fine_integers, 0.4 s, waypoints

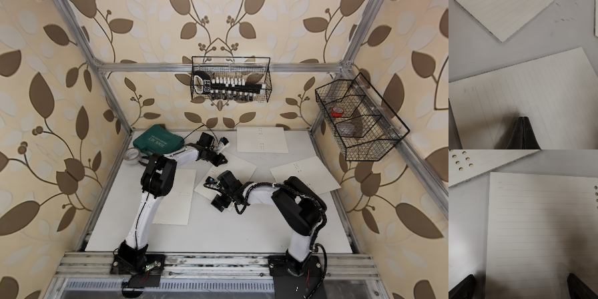R 289 -6 20, 37 43 -82, 85 -52 11, 94. L 491 -34 17, 19 -69 -70, -76 -55 34, 0. Camera -142 -38 884, 64 1 -77, 1 -100 -1
28870,-613,2011,-24407,-14186,-8302,9380,49078,-3367,1748,22404,-9651,6447,0

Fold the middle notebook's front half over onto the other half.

29850,-1092,2035,-24623,-14338,-7931,9380,48963,-2863,849,22725,-9518,5972,0
